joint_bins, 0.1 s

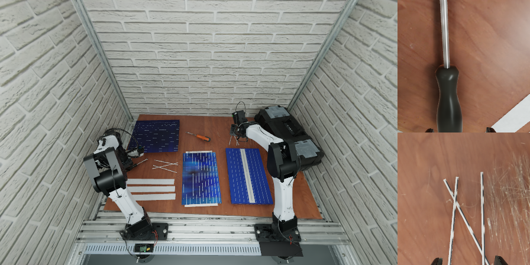R joints 18 125 101 -32 15 25, 540 -183 94, 59 -9 -81, -21 -98 -4, 42. L joints 28 111 81 -61 0 80, 311 466 53, -2 -1 -100, -79 -61 2, 42. Camera -122 63 878, 64 0 -77, 1 -100 0

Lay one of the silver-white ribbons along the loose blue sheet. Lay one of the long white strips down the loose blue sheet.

128 149 163 107 126 133 113 123 116 113 131 128 142 115
